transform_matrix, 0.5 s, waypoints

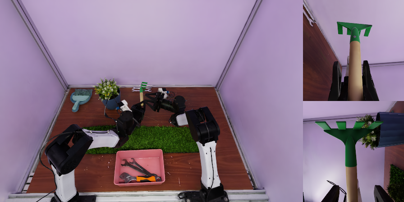R 481 -40 182, 34 93 11, -2 13 -99, 45. L 434 -19 191, 90 -43 -5, -2 -16 99, 16. Camera -108 -41 859, 64 -3 -76, -3 -100 1
right matrix: 0.940 -0.021 0.341 0.481 -0.335 0.127 0.933 -0.040 -0.063 -0.992 0.113 0.182; gripper: 0.045
left matrix: 0.431 -0.023 0.902 0.434 0.890 -0.155 -0.429 -0.019 0.150 0.988 -0.046 0.191; gripper: 0.016

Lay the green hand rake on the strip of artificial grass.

right matrix: 0.944 0.033 0.327 0.468 -0.329 0.084 0.941 -0.085 0.004 -0.996 0.091 0.183; gripper: 0.046
left matrix: 0.486 -0.024 0.873 0.432 0.850 -0.218 -0.480 -0.031 0.202 0.976 -0.085 0.183; gripper: 0.000
